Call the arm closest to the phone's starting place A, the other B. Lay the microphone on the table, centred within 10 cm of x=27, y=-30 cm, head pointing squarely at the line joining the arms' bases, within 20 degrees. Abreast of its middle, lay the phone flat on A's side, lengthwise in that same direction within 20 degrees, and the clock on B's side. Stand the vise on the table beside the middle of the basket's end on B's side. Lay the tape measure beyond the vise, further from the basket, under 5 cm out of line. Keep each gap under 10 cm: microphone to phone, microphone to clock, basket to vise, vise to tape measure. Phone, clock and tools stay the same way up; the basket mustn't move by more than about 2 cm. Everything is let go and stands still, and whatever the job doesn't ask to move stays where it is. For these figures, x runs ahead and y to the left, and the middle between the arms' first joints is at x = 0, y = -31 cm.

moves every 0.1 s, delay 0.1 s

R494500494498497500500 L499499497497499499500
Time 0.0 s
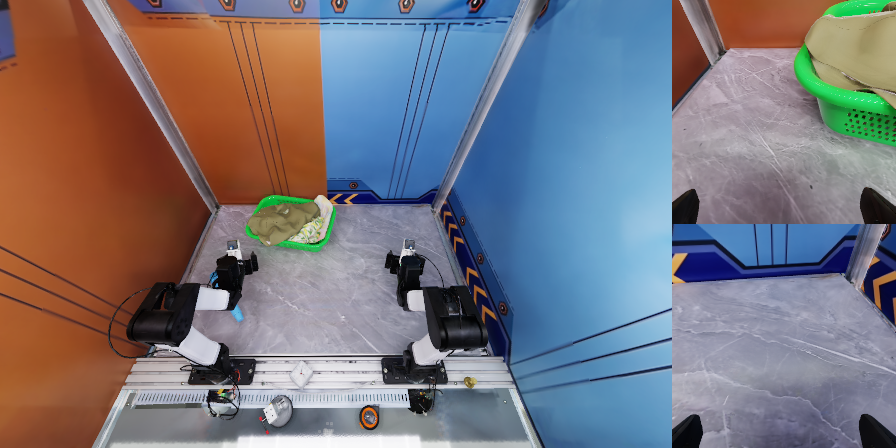C550 R566701381516536592599498483095 L401702379476535590597510522095

R489499488496493501500 L498499494494497499500
R475497472491485501495 L496495488488494497494
R464494461488478501495 L493490484484491495494
R450497446482470499493 L490488477476486491491
R440506436475464498495 L489495467468483489494
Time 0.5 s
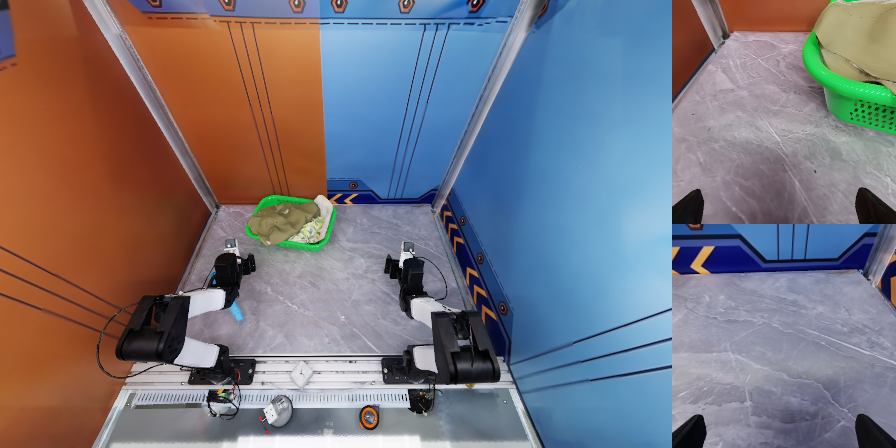C550 R560696374504540592600499496090 L400699376474545585596509525088

R435517426470460494493 L487505456460481485491
R435522422467459492500 L485513445454480483493
R436517421470459489495 L485517438453479480492
R439511420473460488500 L486517435453479478495
R443507419477461487495 L490520436456481477495
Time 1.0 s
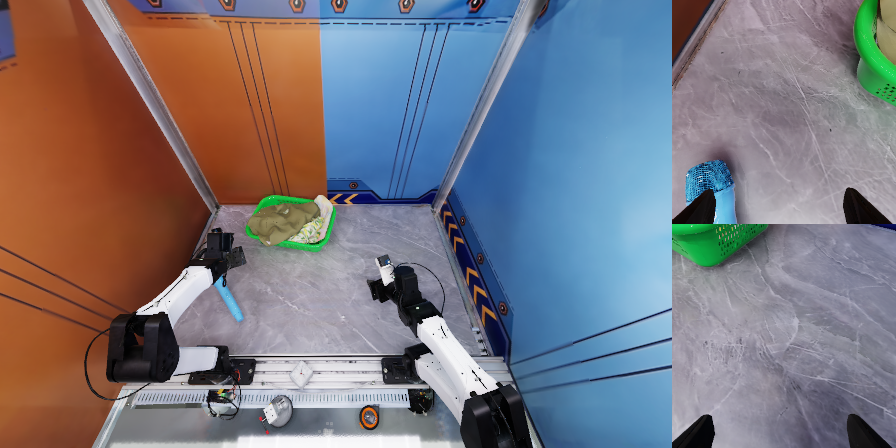C550 R534695348465563570589498546080 L395693367471578556590503543074

R448504421480463486500 L494518439459482477500
R451500424485464486500 L498514445466485478500
R453498428488466486500 L501510453471487480500
R454495432492468486500 L502507461477489482500
R454494436494470487500 L503505469481491485500
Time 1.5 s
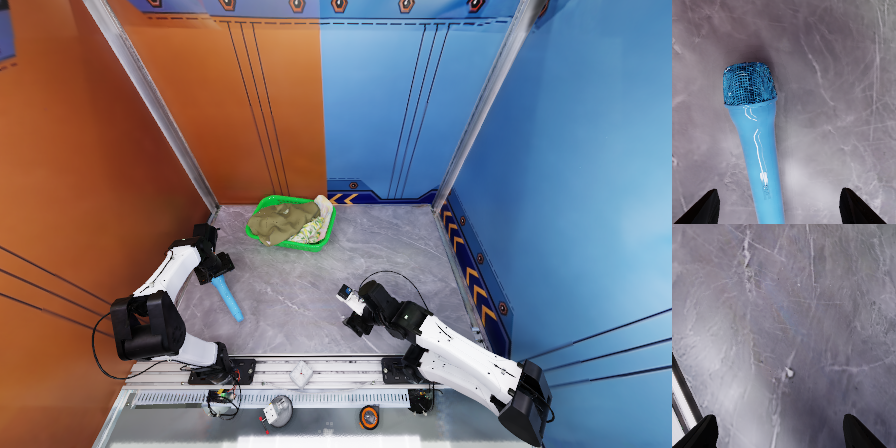C550 R509695316447580528547500588076 L391698352488598515580501560071

R453492439497470489495 L503502476486494489500
R451490441499471492495 L503500481489495491500
R449488441500470495500 L503498486492497494500
R447488440500469496500 L502498490494498496500
R446488440501467497500 L502498493496499498500
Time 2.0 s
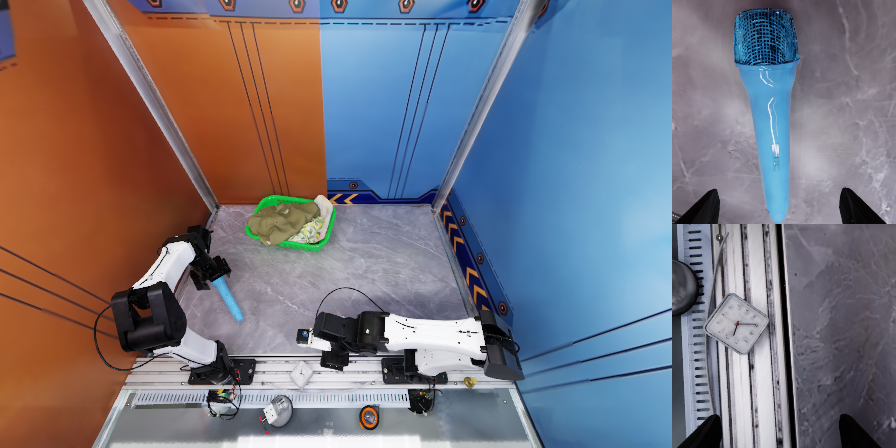C550 R488695288454589500502501600071 L391700346499600503576499565071

R446488439501466498500 L501498494496499499500
R452489443501467498500 L500498494496499499500
R458491447501469498500 L500498494496499499500
R468492457501474498500 L500498495497499499500
R475494463501477497500 L500499496
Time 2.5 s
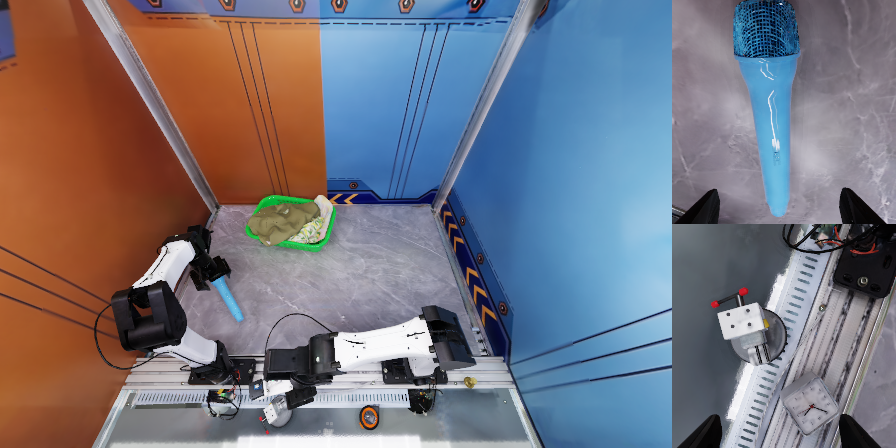C550 R466692266460590484462500592071 L391699345500600501576499565071

R486496473500482497500 L500499497
R492497480500486497500
R499499488500491497500
R502499492500494497500
R502499494500496498500
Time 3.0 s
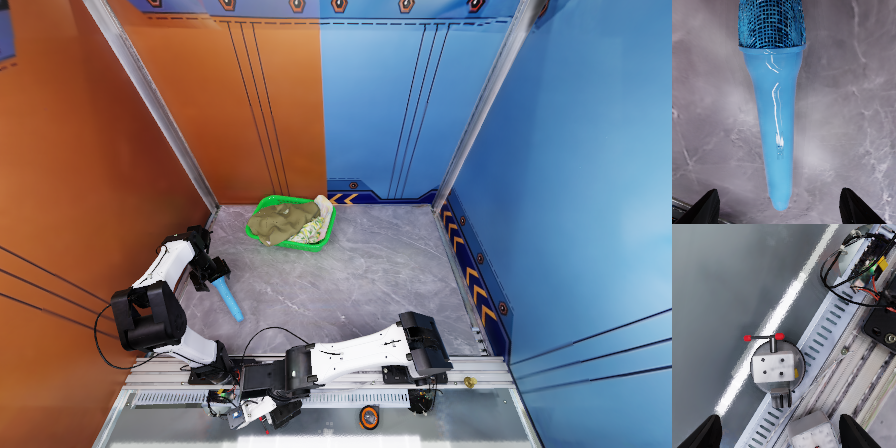C550 R460691258464591478447499585071 L392699344501600499576500566071

R502499495500497498500
R501498495499497499500
R501498495
R501498496
R501499497
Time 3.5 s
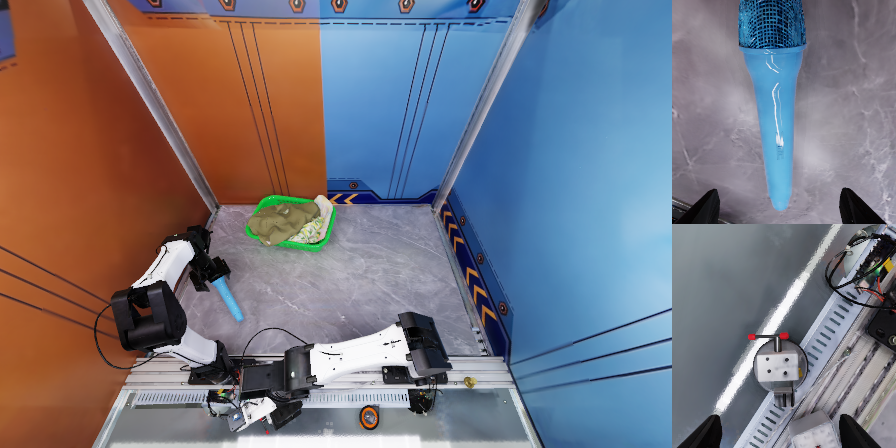C550 R460691257465591477445500583071 L392699344501600499575500566071

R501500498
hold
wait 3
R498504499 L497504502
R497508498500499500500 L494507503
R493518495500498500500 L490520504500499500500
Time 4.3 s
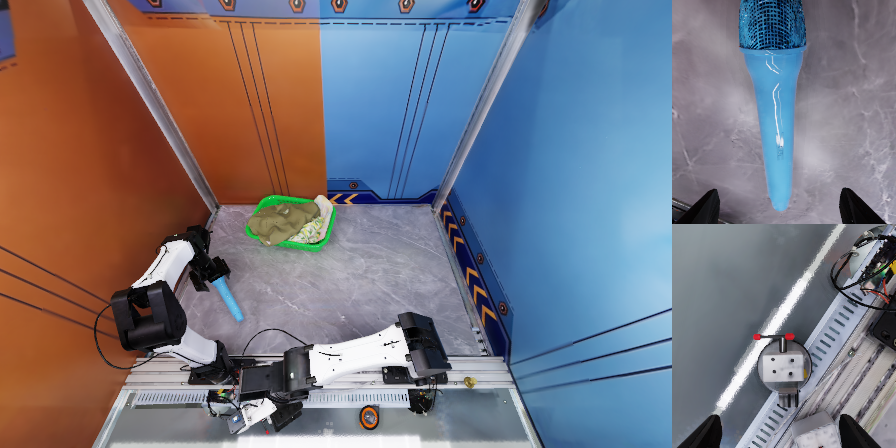C550 R461691256467591476444501583071 L391699344501600499575500566071

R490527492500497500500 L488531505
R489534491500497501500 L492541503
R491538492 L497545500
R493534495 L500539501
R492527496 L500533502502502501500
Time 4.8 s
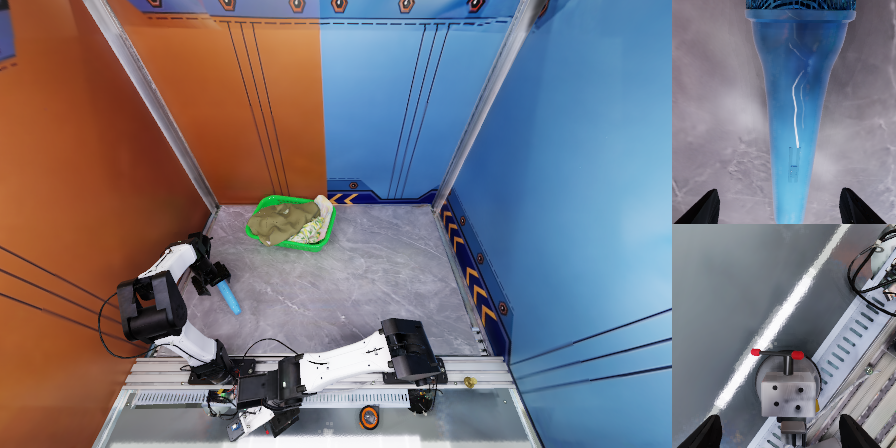C550 R458702253470592476441502581071 L388711345502600497573501568071

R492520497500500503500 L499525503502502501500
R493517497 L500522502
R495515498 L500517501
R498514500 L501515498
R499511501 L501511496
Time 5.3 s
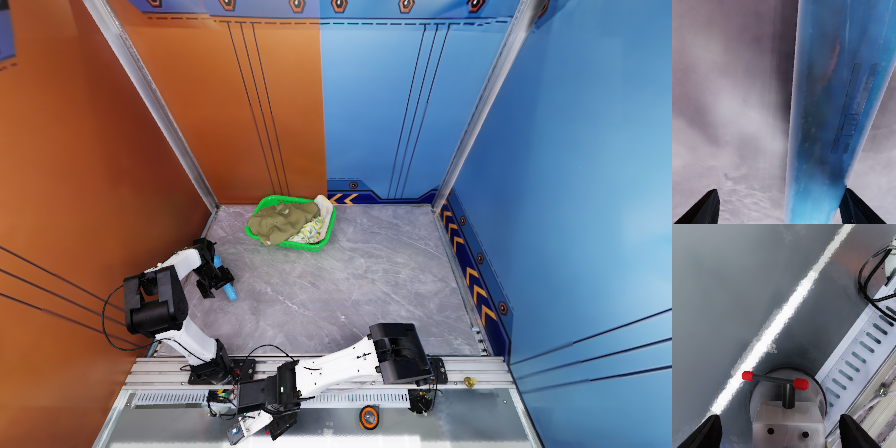C550 R456708252468591475440501580071 L387719347501600500573500568071

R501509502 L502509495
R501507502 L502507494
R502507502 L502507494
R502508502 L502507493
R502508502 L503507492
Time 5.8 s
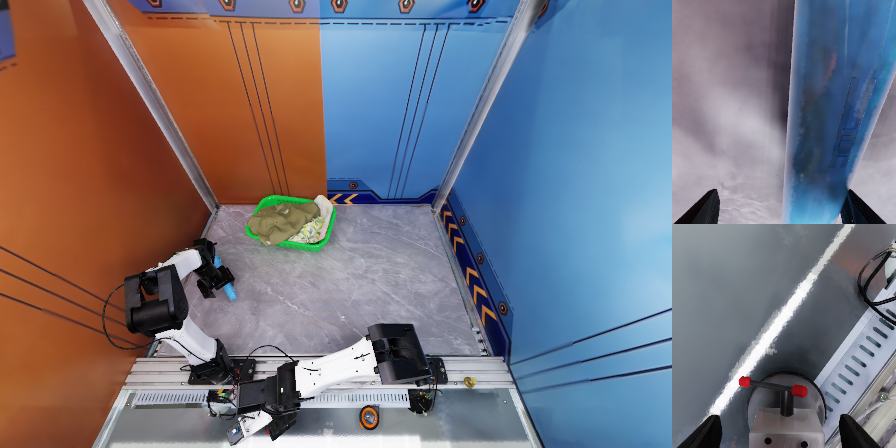C550 R455708252467591475440501580071 L387720347500600501573499568071

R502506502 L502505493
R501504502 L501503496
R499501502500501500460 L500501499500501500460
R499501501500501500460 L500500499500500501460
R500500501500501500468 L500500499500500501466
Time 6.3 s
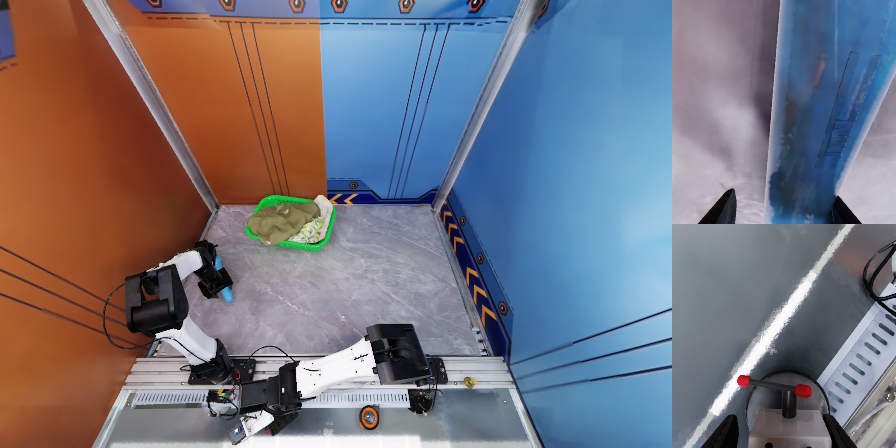C550 R456710252467591475440501580044 L388721346501600499574500567043

R501500501500501500482 L500500499500500500482
R501501501500501500482 L500500499500500500483
R501500501500501500482 L500500500500500500483
hold
hold
hold
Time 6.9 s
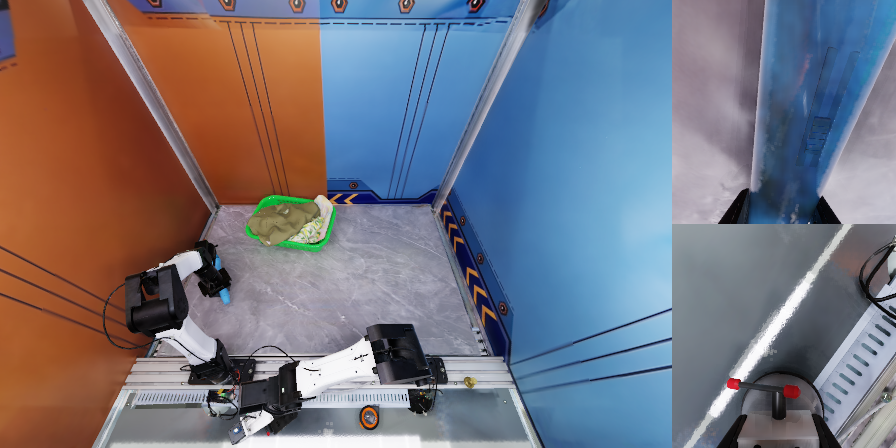C550 R456710252467591475441500580038 L388721346501600499574500567035

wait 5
R502492500
R502484500
R502461502 L500491500
R503439504500501499490 L500483499
R511429525500512501490 L502461499500502500490
R516425546499522505490 L503439500500503500490
R530441569500532506490 L518430501503520501490
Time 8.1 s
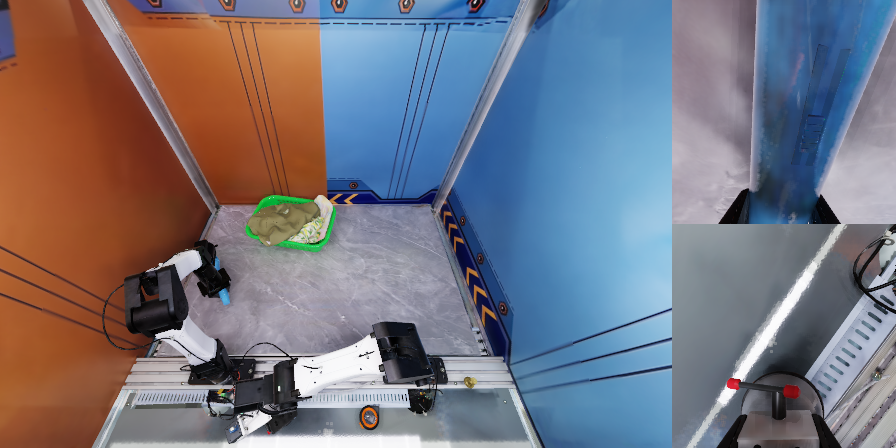C550 R458701254471593478445502583038 L388718344502600496575501567034

R537460582500539504490 L533433498504537501490
R541478585501541502490 L548454490501552500490
R539485582501541502490 L552471486499558500490
R535484580501541504490 L549482488499559500490
R533480581502541506490 L548485491501560499490
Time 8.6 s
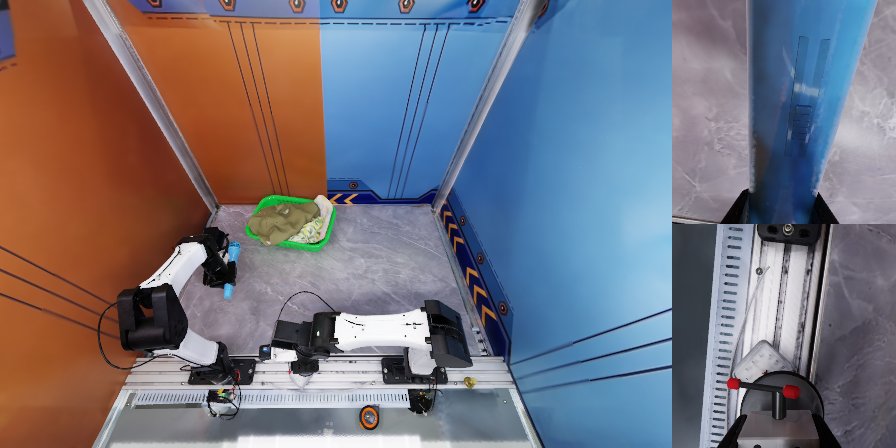C550 R474694287465594496493501600038 L403701344500600498598500522033

R532478581503540507490 L548487492502560499490
R533479581503540507490 L548489492502560499490
R535481581503540506490 L549491492503561498490
R535482581504539505490 L549492492503560498490
R535482582505539504490 L549493493503560498490
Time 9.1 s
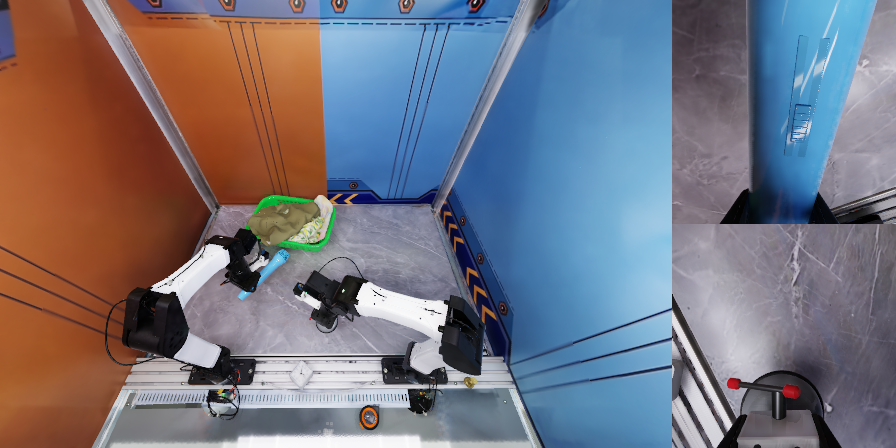C550 R489693320468593516547501588038 L423700340499600496585499447033

R534482582505539504490 L550493494503560497490
R531481586505539504490 L551495496503561497490
R530479588506539504490 L553496499502561496490
R528478591508537504490 L555496502502561496490
R527479591508535503490 L557495503503561495490
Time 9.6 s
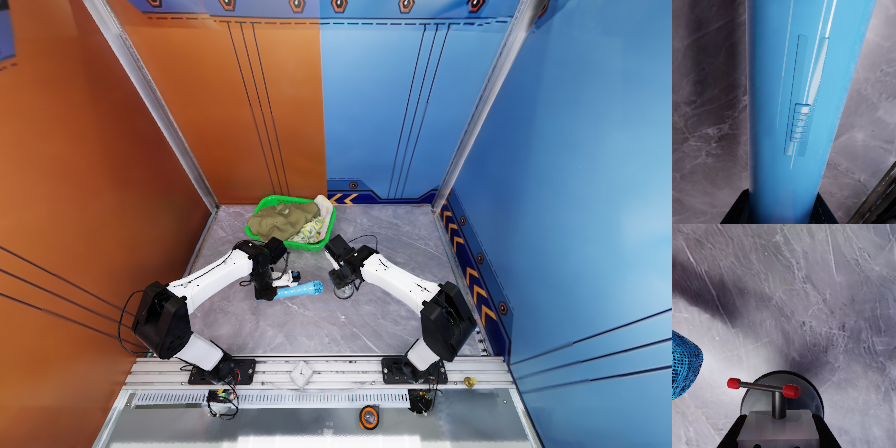C550 R504695352483594529586500551038 L442701335496600496523497403033

R524481593508531502490 L557496501503561495490
R522482594508528502490 L558496499502561495490
R518484594507523501490 L558497499501561495490
R515486593507520501490 L558497498500561495490
R512494583506515500490 L557498497500561495490
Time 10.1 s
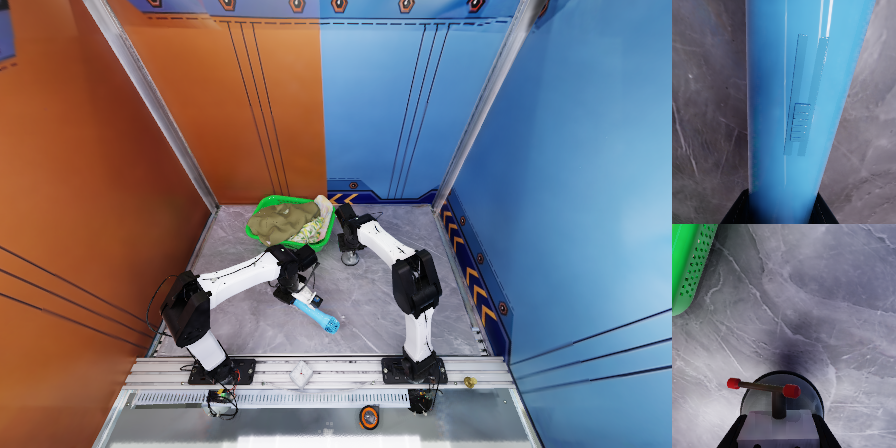C550 R512697389495593536599500515038 L463703333495600499449497414033

R511502571505512500490 L556498495500561495490
R510510547504508499490 L551505495499557496490
R507513532503505499490 L547512495499552496490
R505509519504503499490 L535521496499539497490
R502502520507501500490 L527527497499529497490
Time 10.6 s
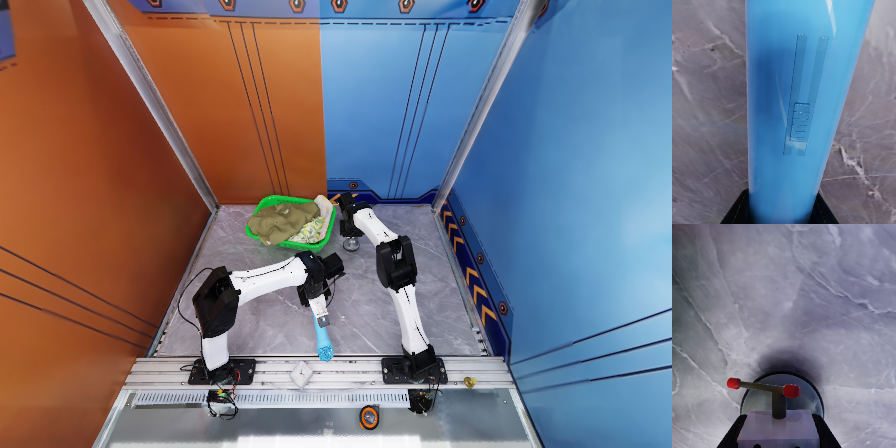C550 R515709410500594534600499502038 L481708331496600500406497467033

R501494521509501501490 L518524499499518496490
R502496520508501501490 L512523500499511496490
R503499516506501500490 L507519499499506497490
R504500514505501500490 L507515499499504497490
R504500512504501500490 L507511498499502497490
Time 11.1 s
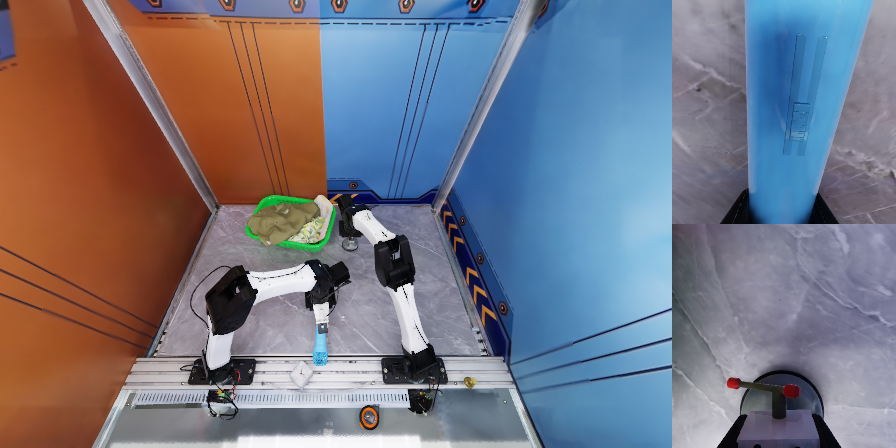C550 R514711413499593537600500502037 L485718331498600501401498485033

R505500510503501499490 L506509498498502498490
R505500508503501499490 L506506498
R505500507 L506504498
R505500507 L506503498
R506499506 L506502498
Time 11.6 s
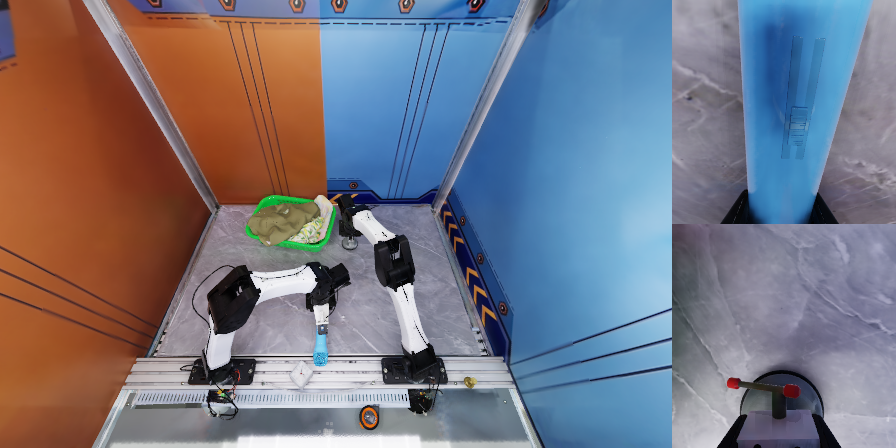C550 R514711414499592539600500502038 L485721332498600501401498487033

R506499505501501499526 L506502498499500498530
R506499505501501499526 L506501498499500498530
R505499504501501499519 L505501497498500499521
R502499503 L503500496
R499498501 L502499497
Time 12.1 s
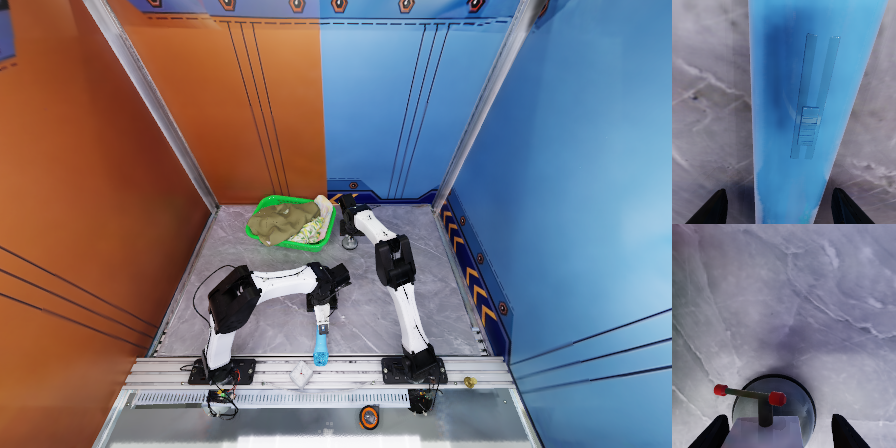C550 R516711415500592540600500500062 L486722332499600501401499487061

R497498501 L502497498
R497497501 L501496499
R497497501 L500497499
R498498500 L499498500
L499498500
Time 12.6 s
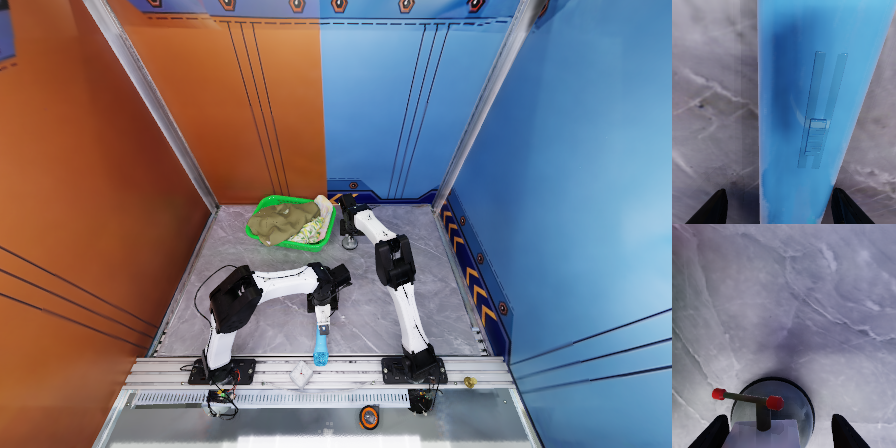C550 R516711416500591540600500500062 L487722331499600500401499487061

hold
hold
hold
R500494499 L500491501
R500489498 L500482501
R501477495 L498461503501499499500
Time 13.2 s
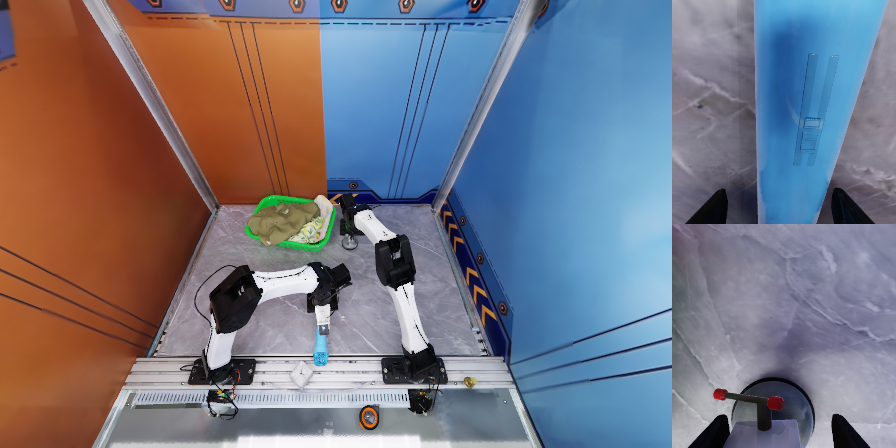C550 R516710416500591541600500500062 L487721331499600499401498487061

R501468492 L495442504501498499500
R501458484499499499500 L473438516500487498500
R501449478500498500500 L451440527498476498500
R498450457500495500500 L424461534496465499507
R495448442501492500500 L414479534495460500507
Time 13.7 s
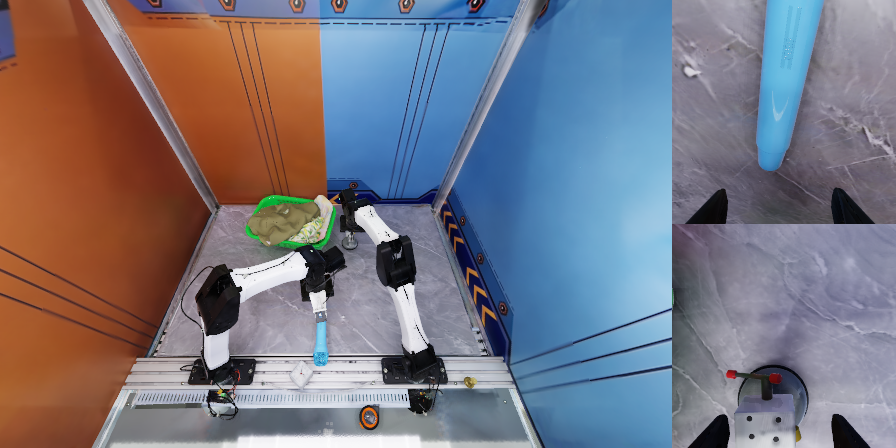C550 R516703413501592539600499500062 L480703337502600499404502474063

R492458430501490501500 L412491523494458499507
R489469431502488501500 L414496514494457497500
R490484433502487502500 L415495506496455495506
R491491435502485502500 L416493501497454494500
R491493436502483503500 L418492492499453493506
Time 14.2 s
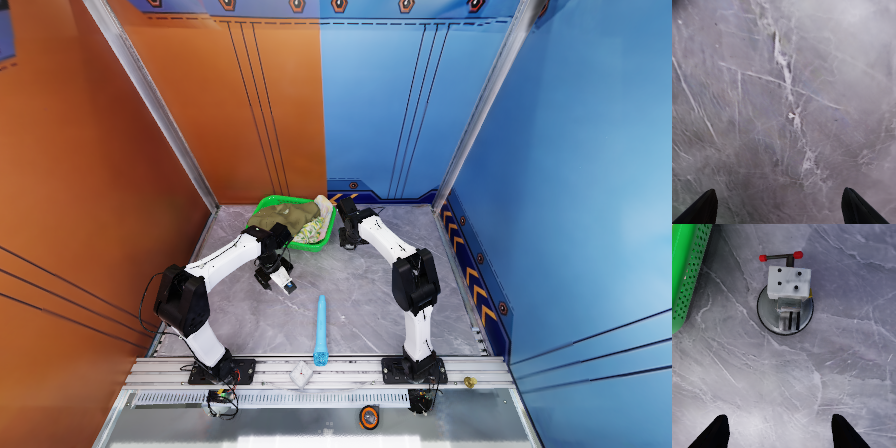C550 R515692386498593537599497513062 L443699347505600494435499424074

R490490437503480504500 L420493486500452493500
R489490437503477504506 L423495474500449493507
R489493436502475504506 L426495467501447492505
R490497435501472504507 L432496456502445492507
R492501433500470503500 L437496449502443492505
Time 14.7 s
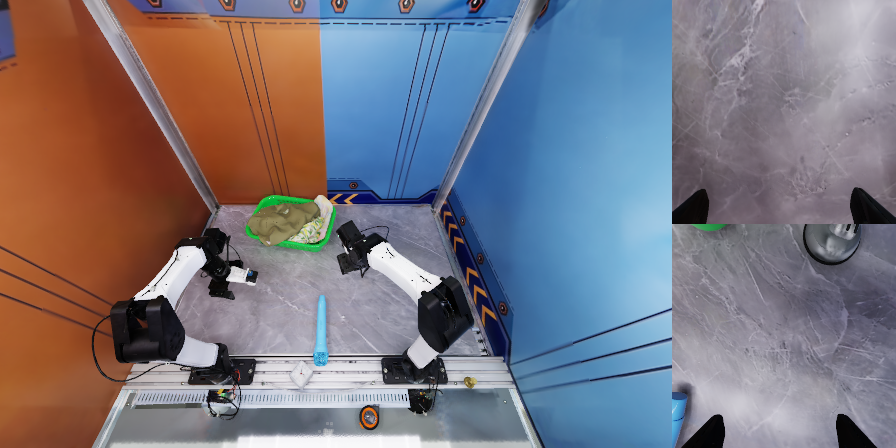C550 R513692360488593535593497538069 L407696339515599502501502400084

R493502432499469502505 L443496442503441493506
R493503431499468502500 L446498439504440494500
R495505429498467502505 L452500434504438495500
R499508426497467500500 L456502432504438496500
R502509425496468499505 L464503428503438497500
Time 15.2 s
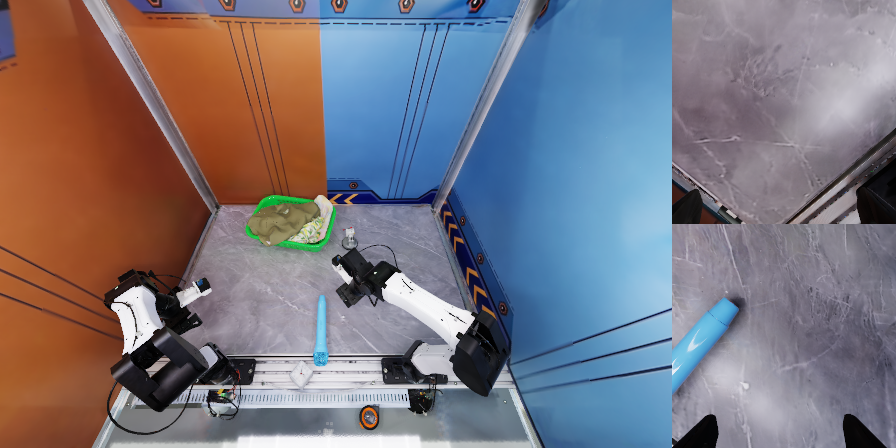C550 R511692335475592529572498570077 L380694313510597521578505437091

R504510425496468499500 L470504426503438498500
R508512425496469498500 L482505422502439498500
R512513425495470498500 L490506421502440499500
R515514426495472497500 L505506421502441500500
R517515427496473497500 L516506422501441501500
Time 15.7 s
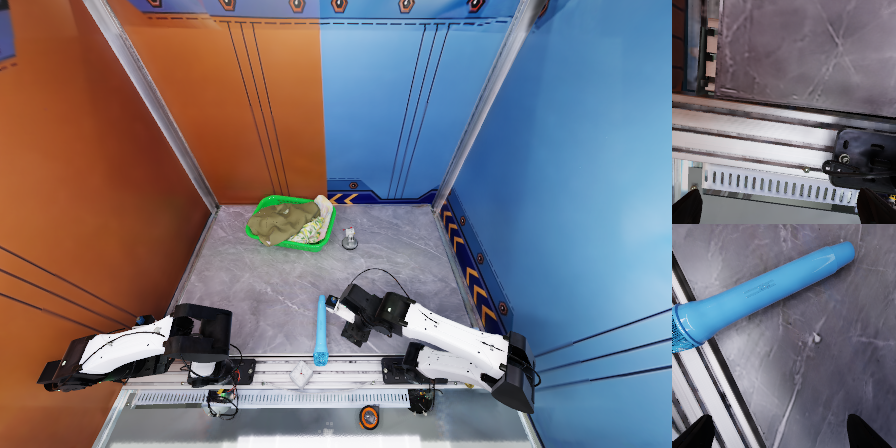C550 R511694307466593516537497593081 L370695278490597524596504526091

R521516429496474497506 L525508423502444502500
R524516433496477496506 L529509425502447503500
R526516439497481496500 L522515423504459506500
R527517442498483496500 L512518420505470509500
R527517450499487496500 L503519414504482513500
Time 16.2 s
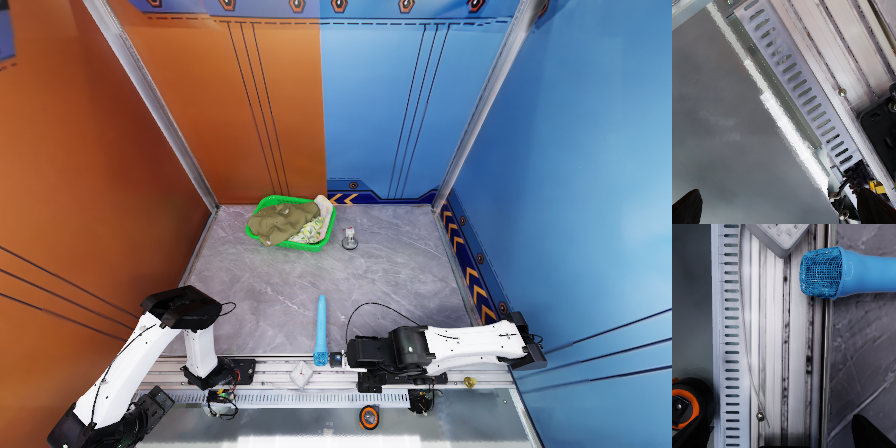C550 R516698277464593498493499600086 L382699247475596516547498588091

R525516457500490497500 L500517408501488516500
R521513467500494497500 L495515406498495517500
R518512472500496498500 L493515408498500517500
R514511479500498499500 L478514415499508515500
R510510483499499500500 L467513422500513514500
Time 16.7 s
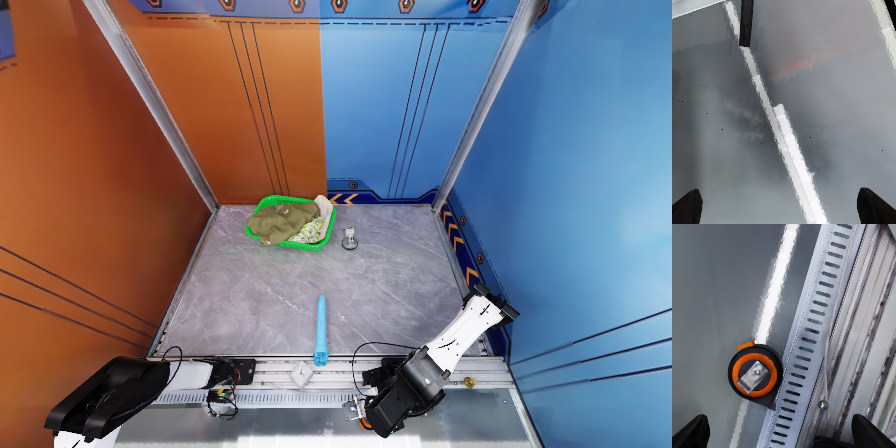C550 R525701258468594490470499595086 L383708210459589519533495594091

R507508489499500501500 L459510439501516511500
R505507493499501500500 L455508454503517509500
R503506497 L460505472505516507500
R502506500 L468504480506513506500
R502505501 L480504493507509504500
